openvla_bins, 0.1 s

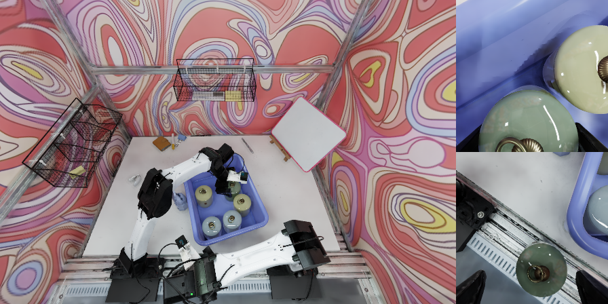R -119 385 643, -31 26 91, 80 -44 40, 93. L 17 168 891, 43 67 61, -22 73 -64, 81. Camera 881, -1 -64 -77

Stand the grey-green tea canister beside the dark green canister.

134 123 127 128 132 132 254 128 118 116 131 130 126 152
